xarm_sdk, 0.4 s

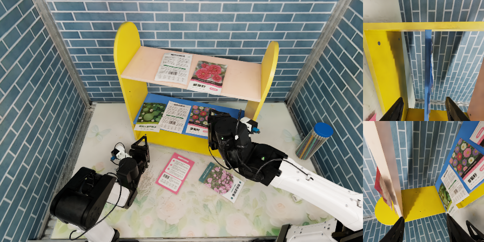R 319 -48 360, 94 19 -29, -28 -9 -96, 54. L 376 205 138, 98 -17 -7, 7 0 100, 56. Camera -123 61 882, 64 -1 -77, -1 -100 1
right.set_servo_cartesian([319.4, -48.0, 359.8, -106.7, -1.8, -77.9])
right.set_gripper_position(491)
left.set_servo_cartesian([376.2, 204.7, 138.4, 94.1, 0.4, 80.0])
left.set_gripper_position(504)

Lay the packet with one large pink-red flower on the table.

right.set_servo_cartesian([341.6, -24.0, 406.8, -97.4, -0.9, -97.2])
right.set_gripper_position(495)
left.set_servo_cartesian([381.5, 205.5, 152.2, 91.1, -0.1, 80.0])
left.set_gripper_position(517)
